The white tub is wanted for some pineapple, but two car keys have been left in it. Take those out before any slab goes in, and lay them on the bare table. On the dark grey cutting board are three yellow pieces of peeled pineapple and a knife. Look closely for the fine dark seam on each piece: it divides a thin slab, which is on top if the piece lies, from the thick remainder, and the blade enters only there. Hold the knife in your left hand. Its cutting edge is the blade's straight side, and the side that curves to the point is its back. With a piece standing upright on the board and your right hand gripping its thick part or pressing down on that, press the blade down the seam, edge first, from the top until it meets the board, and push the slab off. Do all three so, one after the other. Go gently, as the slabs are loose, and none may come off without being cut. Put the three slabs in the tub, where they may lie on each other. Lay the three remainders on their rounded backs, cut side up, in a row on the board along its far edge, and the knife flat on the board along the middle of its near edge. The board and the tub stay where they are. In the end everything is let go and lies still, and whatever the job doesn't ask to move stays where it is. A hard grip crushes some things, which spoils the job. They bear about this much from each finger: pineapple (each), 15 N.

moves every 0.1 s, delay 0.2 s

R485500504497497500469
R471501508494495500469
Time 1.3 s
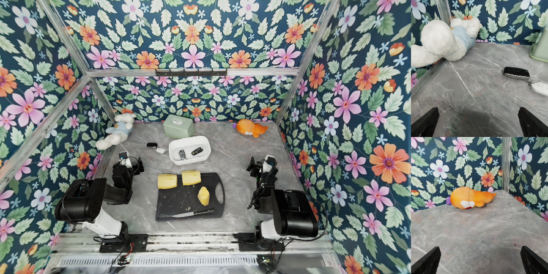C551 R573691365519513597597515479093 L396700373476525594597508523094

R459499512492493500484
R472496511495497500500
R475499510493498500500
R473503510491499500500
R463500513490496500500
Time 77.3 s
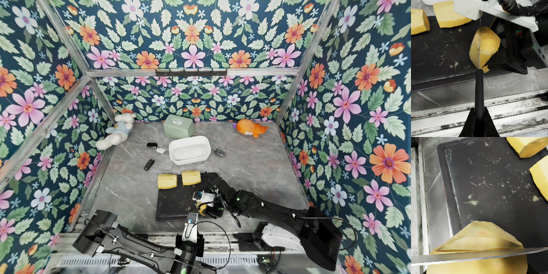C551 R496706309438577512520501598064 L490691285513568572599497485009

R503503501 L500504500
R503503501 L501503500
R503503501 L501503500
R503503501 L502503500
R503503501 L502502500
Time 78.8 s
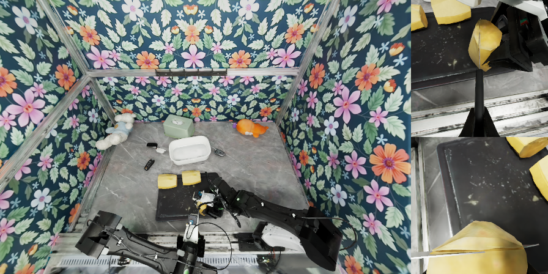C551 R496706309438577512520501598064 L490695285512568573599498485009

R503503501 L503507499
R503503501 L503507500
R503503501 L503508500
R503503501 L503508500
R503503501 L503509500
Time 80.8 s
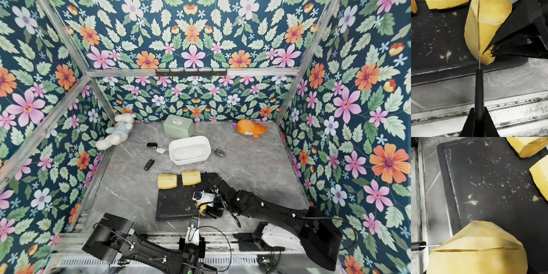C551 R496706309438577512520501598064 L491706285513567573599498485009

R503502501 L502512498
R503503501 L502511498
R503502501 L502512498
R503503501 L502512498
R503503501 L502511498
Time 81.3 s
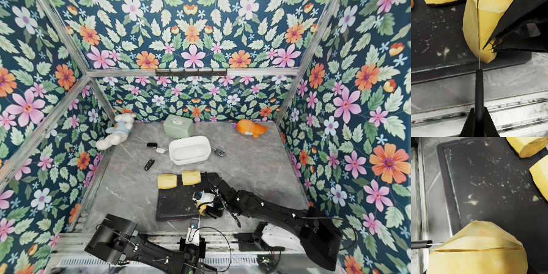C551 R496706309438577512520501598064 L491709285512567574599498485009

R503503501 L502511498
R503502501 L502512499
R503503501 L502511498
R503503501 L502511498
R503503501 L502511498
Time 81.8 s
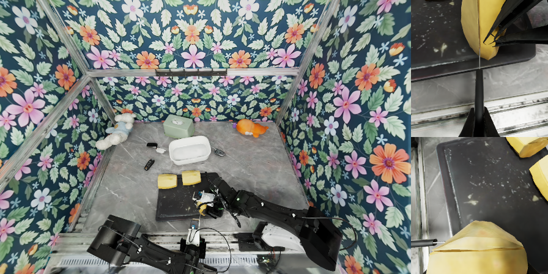C551 R496706309438577512520501598064 L491712285512567573599498485009

R503503501 L502511498
R503503501 L502510498
R503503501 L502509498
R503502501 L502508498
R503502501 L502508498
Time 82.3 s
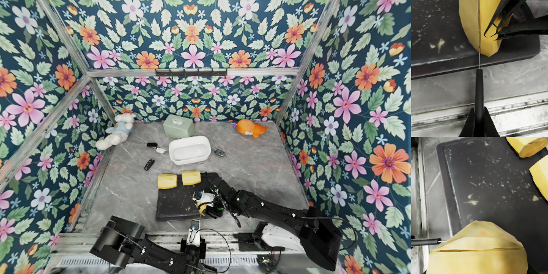C551 R496706309438577512520501598064 L491715285512567574599498485009

R503503501 L502507498
R503502501 L502506498
R503503500 L502505498
R503503500 L502505498
R503502500 L500500500500500500492
R503503500
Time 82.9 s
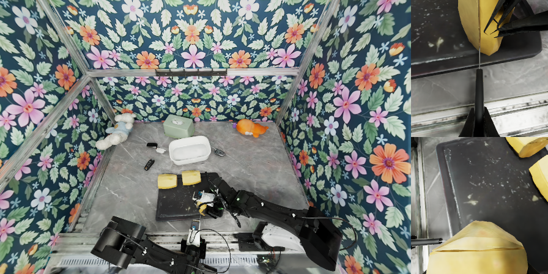C551 R496706310438577512521501598064 L491716285513566574599498485009

R503503500
R503503500
R503503500 L497498500499500496492
R503503500 L494496501497500491492
R503503500 L491494501496500487492
R503503499 L489490500494499485492
R503503498 L486485499494499488492
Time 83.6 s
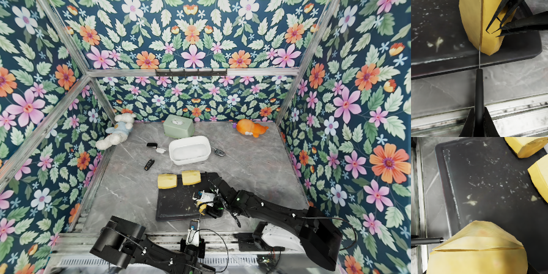C551 R496706310438577513521500598064 L491717286518565574598491484009

R504503498 L484481499496499491492
R503503497 L485472496498499495492
R503503497 L486464494500499499492
R503503497 L479463486502501507492
R503502497 L472463479504502514492
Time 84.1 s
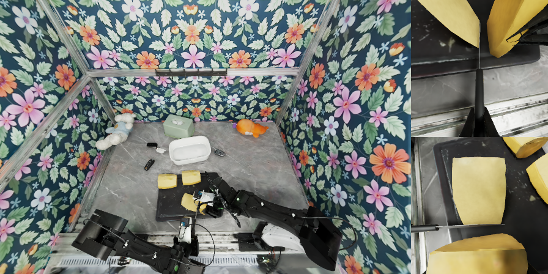C551 R496706310438577514522500598064 L486713286523567570597482486009

R502502497 L473470483504502513492
R502501497 L465476485504507513492
R501501497 L458480488504513512492
R501501497 L464482491503512508492
R501501497 L464482490502516505492
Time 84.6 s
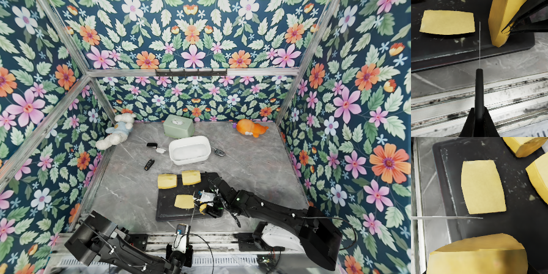C551 R496706311438577514522499598064 L479706277520569569598494479009

R501501498 L465485490502519504492
R501501498 L462487489502523505492
R501501498 L466486487502525504492
R501501498 L478488494502517503492
R501501498 L483491496503517503492
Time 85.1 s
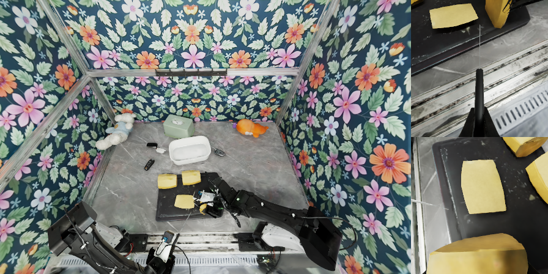C551 R496707311439578514522499598064 L467703270533571562589498455009

R501501498 L486493495503520503492
R501501498 L493494493502524502492
R501501498 L503493491501525500492
R501501498 L508493493501519499492
R501501498 L510494493501516499492
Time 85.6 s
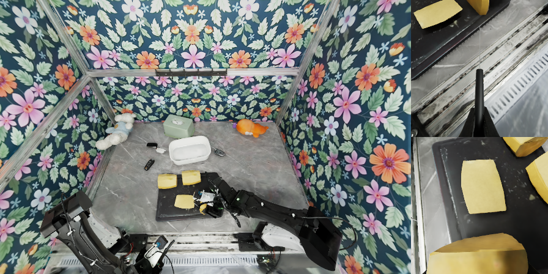C551 R496707310439578514522499598064 L461702266547573550572501431009

R501501498 L510495494501514499492
R501501498 L511495495500513499492
R500501498 L511495496500512498492
R500501498 L511494496500512498492
R500501498 L509494496500509497492
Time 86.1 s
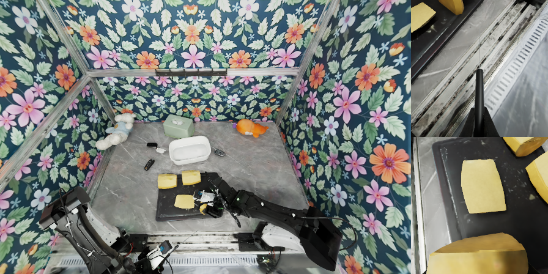C551 R496707310439578514522499598064 L464702264553574542560503420009

L507493498500506497492
L505493499499503497492
L503493500499501497492
L502492501499500497492
L501492501499500497492
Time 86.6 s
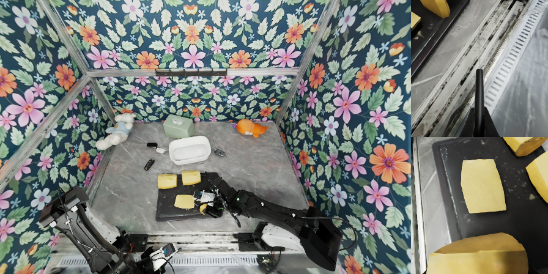C551 R496707310439578514522499598064 L467703262556574537552504414009

L501493501499500497492
L501495501
L501498502
L501499502
L501499502
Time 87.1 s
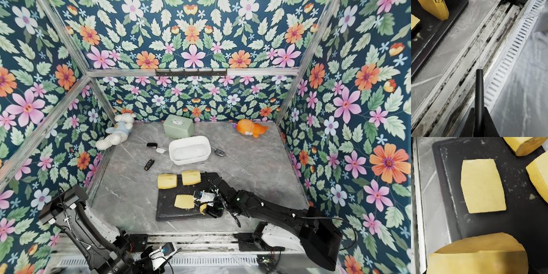C551 R496707310439578514522499598064 L467701262558573535551501414009

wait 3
R500500498500500500525
R500500498500500500525
R495474500501499503513
R484440507504499508500
R465425515505497505500
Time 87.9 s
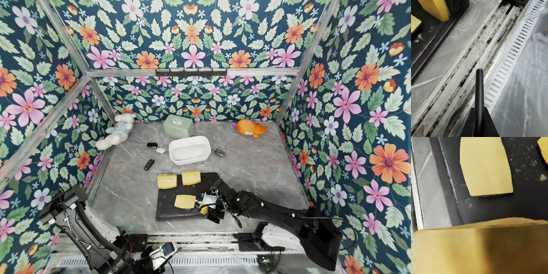C551 R501711308447584511523502597088 L467701263558573536551501414009

R465438515506497506500
R460454513503496499500
R461477509500496492500
R449478514500495489500
R453480515502496494500
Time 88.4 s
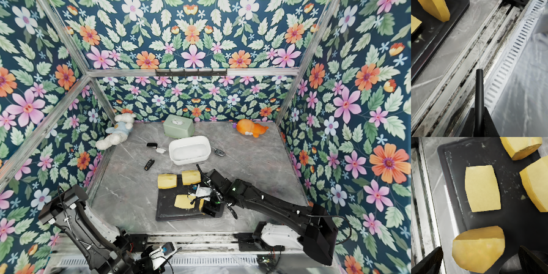C551 R495695311452587509521501598088 L467701263558573536551501414009

R456491514502496494500
R457499513501496493500
R455500512502496495500
R462512510503497499500
R472520507503498504500
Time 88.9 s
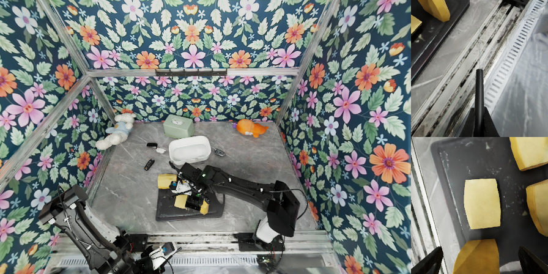C551 R481696315473596503515502599088 L467701263558573536551501414009

R475525507503498506500
R475520506503499508500
R473517507504499510500
R471512508505499512500
R471512508505498512500
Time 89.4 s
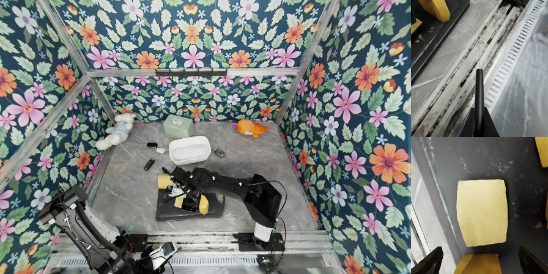C551 R480708315483598500514502599088 L467701263558573536551501414009

R471511508505498512500
R472508507505499511500
R472505507505499512500
R472503507504498512500
R473504506504498511500
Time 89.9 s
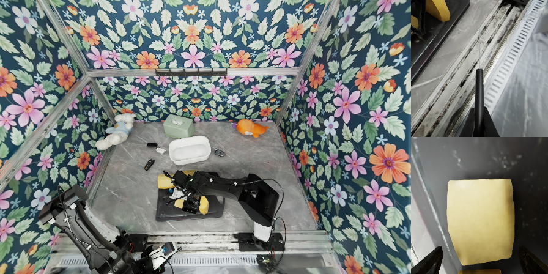C551 R479714315482598501514502599088 L467701263558573536551501414009

R473504506504498511500
R474504506504498511500
R474501506504498511500
R473497506504499511500
R473495506504499510500
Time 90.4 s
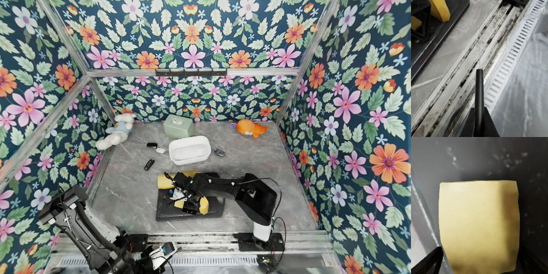C551 R479718315481598502514501599088 L467701263558573536551501414009

R474495506503498510500
R475495505503498510500
R475494505503498510500
R476494505503498510500
R479493504503499509500
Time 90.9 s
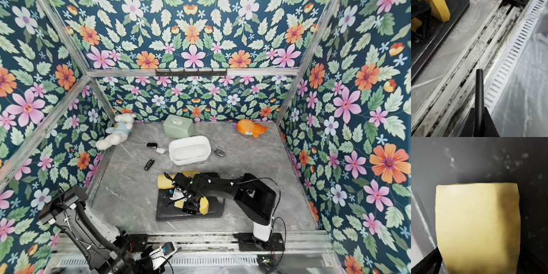C551 R478718316480598502514500599088 L467701263558573536551501414009

R483494504502499507500
R488495503501500505500
R492496503500500503500
R496497502
hold
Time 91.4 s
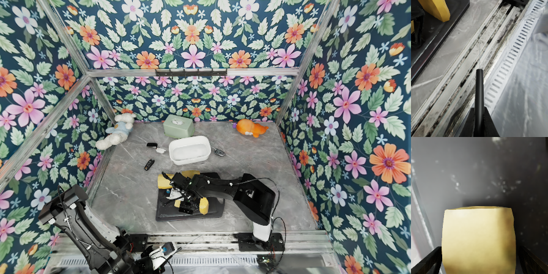C551 R473717316474596504513499599088 L467701263558573536551501414009

hold
R502501500
R502501500
R502501500
R502501500
R502501500
R502500500
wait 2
R501500500500500500495
R501500500500500500495
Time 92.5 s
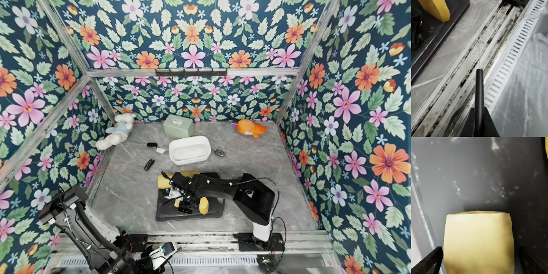C551 R472717317473596504512500599088 L467701263558573536551501414009

R500500500501500500495
R500500500501500500495
R500500500501500500495
R500500501500500500495
R500500501500500500495
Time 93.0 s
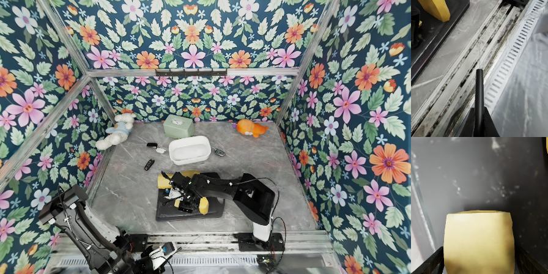C551 R472717317473596504512500599079 L467701263558573536551501414009

R500500501501500500495
R500500500501500500495
R500500501500500500495
R500500501500500500495
hold
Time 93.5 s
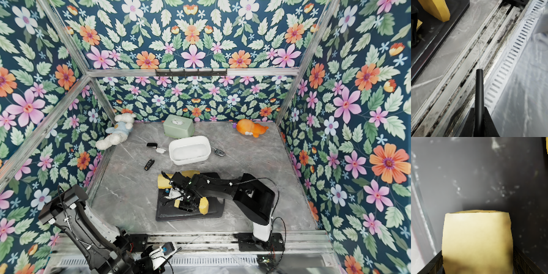C551 R472717317473596504512500599070 L467701263558573536551501414009

hold
hold
R500478500500506501500
R501456500501512501500
R501437506501518502500
R501424511502522504500
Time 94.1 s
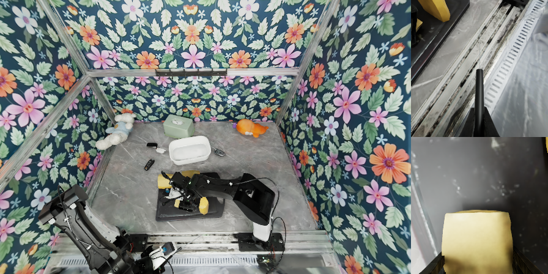C551 R473715317474597504516500599068 L467701263558573536551501414009

R506440522502522504500
R513463531501522502500
R518483534500519500500
R517492540501518500500
R511494542502516502500
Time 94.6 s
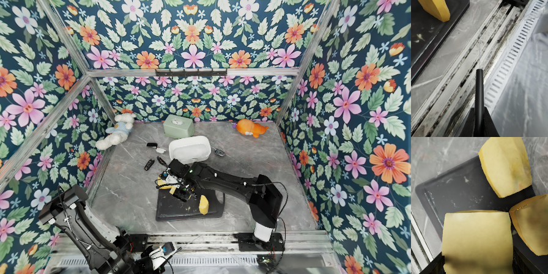C551 R472694326470595513540500592068 L467701263558573536551501414009

R507497544502516503500
R505498547503516503500
R503496549504516504500
R502494550504515505500
R502494550505516506500
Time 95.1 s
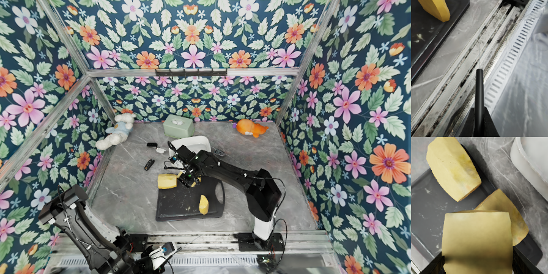C551 R476694341472594519556500583068 L467701263558573536551501414009

R503494551505516506500
R503495550505516505500
R502494551505516505500
R502494552505516505500
R503494551505516505500
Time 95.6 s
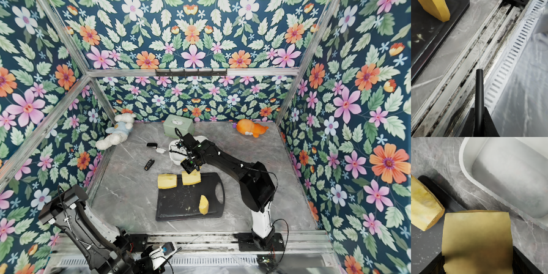C551 R479694362473592528573501569068 L467701263558573536551501414009

R504494551505516505500
R505495551505516505500
R506495551505516505500
R506501549503517504500
R507507548502518503500
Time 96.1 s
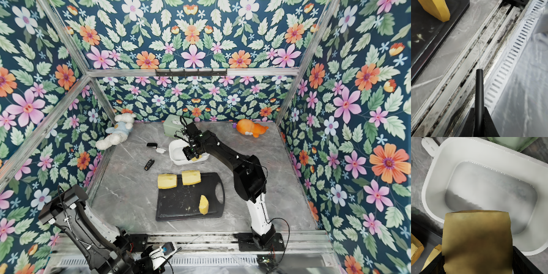C551 R480693379474590535583503555068 L467701263558573536551501414009

R507511543501517502500
R507524529498515499500
R507534518495514497500
R505538510494512497500
R505529506496509497500
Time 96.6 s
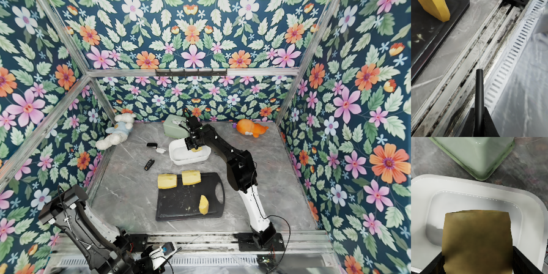C551 R482698395478589540592505539068 L467701263558573536551501414009

R504523504497508497500
R503516505498507498500
R502516506499506498500
R502517505498506498500
R503516503499505498500
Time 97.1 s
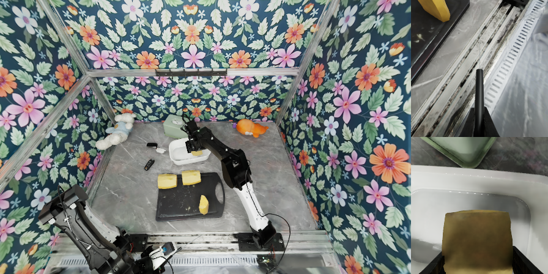C551 R483710397485592535595505530068 L467701263558573536551501414009

R502512504499504498500
R502509504500504498500
R502510504500504498500
R503511503499504498500
R503510503500503498500
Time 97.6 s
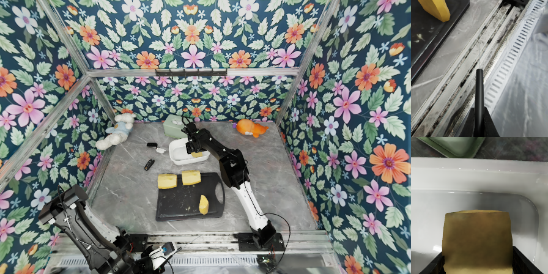C551 R483715397487594533596504526068 L467701263558573536551501414009

R502507503500503498500
R502504503
R503503504
R503502504
R503501503
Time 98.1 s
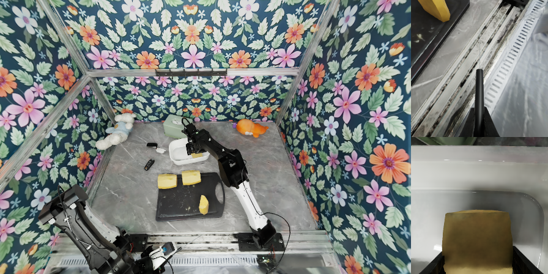C551 R483718397488594532597504524068 L467701263558573536551501414009

R502501503
R502501503
R502501502
hold
hold
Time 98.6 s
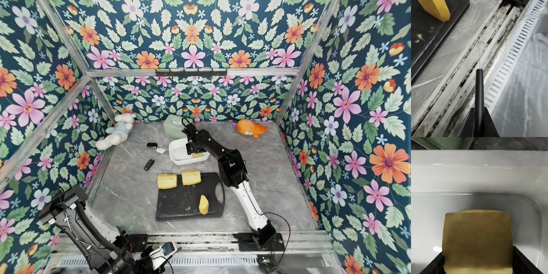C551 R483718398490594532597503523068 L467701263558573536551501414009

hold
hold
R500500499500499500509
R500500499500499500509
R499477499503492504506
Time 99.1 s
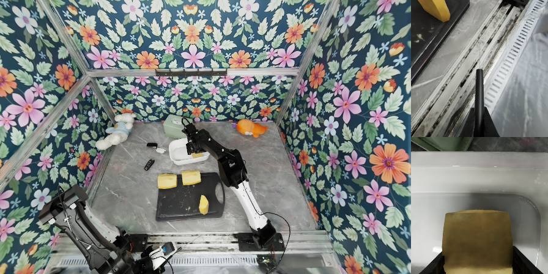C551 R484718398490594533597502523071 L467701263558573536551501414009

R499454499506485507500
R497440494508479510500
R495426495512476514500
R493434490513473516500
R490450483512471516500
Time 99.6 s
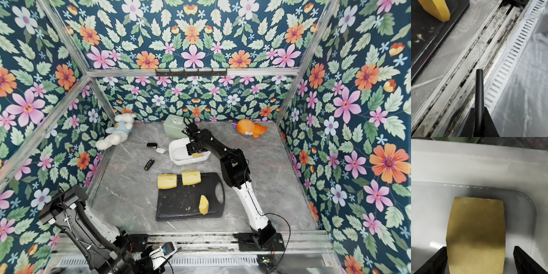C551 R485710395483593533593505535076 L467701263558573536551501414009

R489470476510470515500
R487480473509470515500
R487481472510469515500
R486477474512469517500
R486473474513469518500
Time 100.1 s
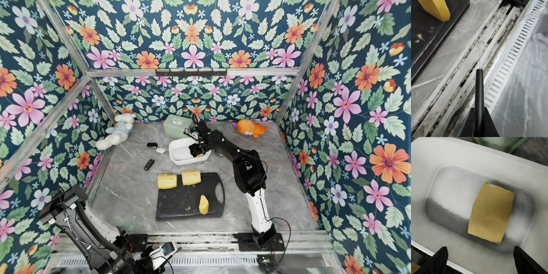C551 R486703384461588529577514562076 L467701263558573536551501414009

R487473473514469518500
R487474472513469518500
R487476470513469518500
R488477469512469518500
R489477467512469518500
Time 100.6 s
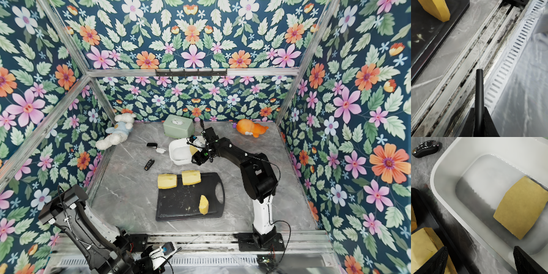C551 R485702374443580520554518582076 L467701263558573536551501414009

R490477466512469518500
R491477464512468518500
R492478464511470517500
R493479467510473516500
R494480470508476515500
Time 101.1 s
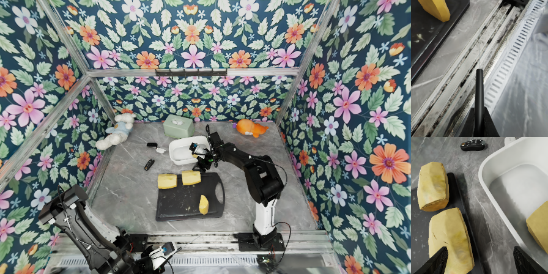C551 R484701361427568504519515597076 L467701263558573536551501414009

R496481476506482512500
R497483478504485511500
R498486478503487510500
R499487478502488509500
R500487479502488509500
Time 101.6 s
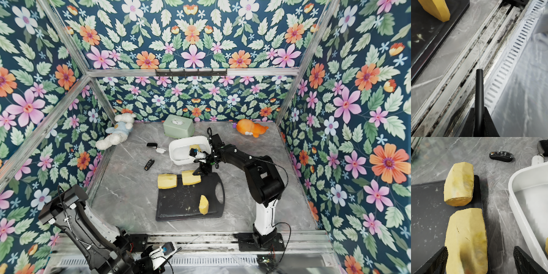C551 R483700355422562493499509600076 L467701263558573536551501414009

R499487480502488509500
R499487480501488509500
R500488481500490508500
R500489484499493507500
R500490487499495507500
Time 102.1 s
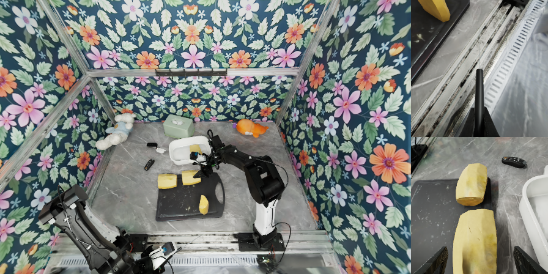C551 R483700351420559487489506599076 L467701263558573536551501414009

R500490488499496506500
R500489489499496506500
R499488491499496506500
R499487491499497506500
R500488492499497505500
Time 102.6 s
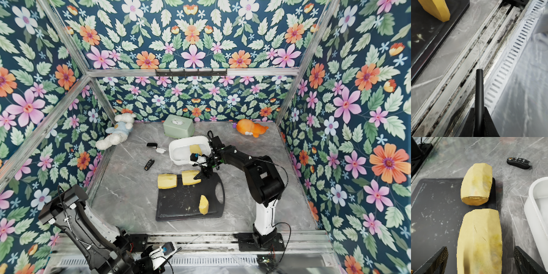C551 R483700350420559486487506599076 L467701263558573536551501414009

R500491494499498504500
R499494497
R500498498
hold
hold
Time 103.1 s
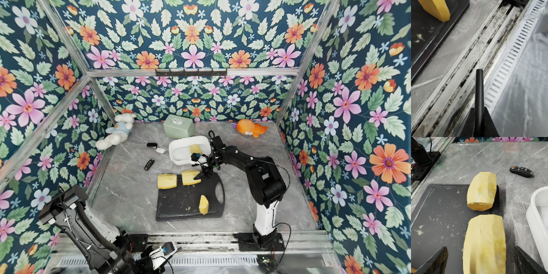C551 R483697348418554483483506598076 L467701263558573536551501414009

hold
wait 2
R496513501499501506509
R494523502498501512509
R493524503498501513505
R491523508499501513500
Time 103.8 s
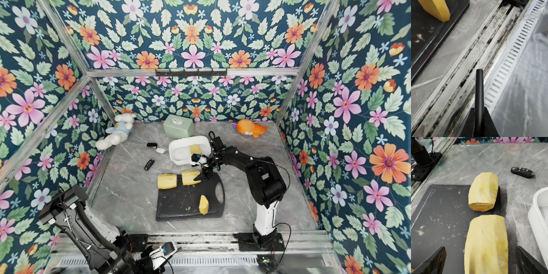C551 R483698347416552482483506598083 L467701263558573536551501414009

R490521509500500512500
R491520507499500510500
R493517506499500507500
R494515505499500506500
R496514505499501505500
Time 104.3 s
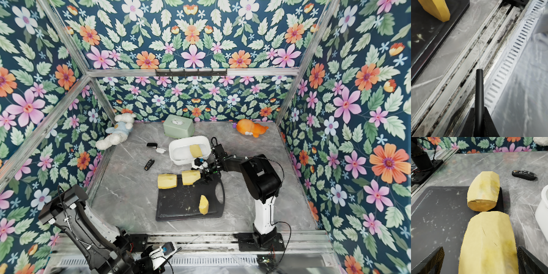C551 R482706347410540482483506598085 L467701263558573536551501414009

R497517503498501504500
R497518503497501503500
R497518503497501503500
R497518503498500503500
R498515502498500502500
